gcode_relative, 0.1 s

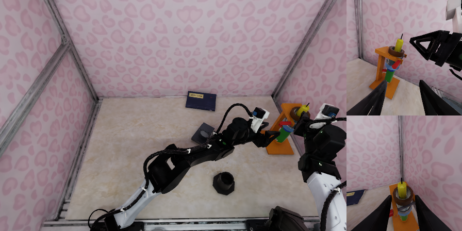R 332 -445 313, 92 -39 -9, -39 -92 0, 47. L 324 -320 242, 25 -97 0, -92 -23 32, 66. Camera -108 85 871, 63 -1 -78, -1 -100 0

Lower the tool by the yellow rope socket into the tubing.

T1 G91 G1 X-2.4 Y1.1 Z1.2 A0.0 B0.0 C0.0 S47.7
T2 G91 G1 X0.0 Y0.0 Z0.0 A0.0 B0.0 C0.0 S66.0
